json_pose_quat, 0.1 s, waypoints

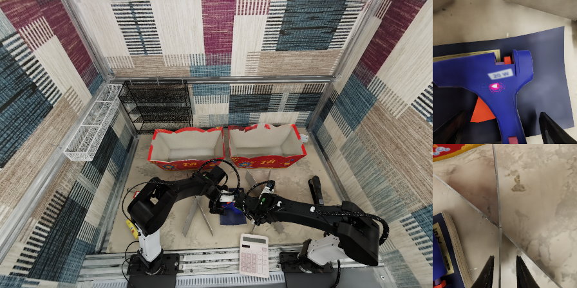R 213 -159 88, 52 -29 -80, -46 -89 3, 26. L 235 9 32, -10 -48 -87, -98 18 1, 85. Camera -106 46 903, 64 0 -77, -1 -100 -1
{"right": {"position": [0.213, -0.159, 0.088], "rotation": [0.085, 0.924, -0.218, 0.302], "gripper": 0.026}, "left": {"position": [0.235, 0.009, 0.032], "rotation": [0.198, 0.621, -0.742, 0.156], "gripper": 0.085}}

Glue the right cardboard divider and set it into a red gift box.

{"right": {"position": [0.216, -0.156, 0.086], "rotation": [0.080, 0.924, -0.219, 0.302]}, "left": {"position": [0.240, 0.004, 0.031], "rotation": [0.200, 0.623, -0.737, 0.167], "gripper": 0.084}}
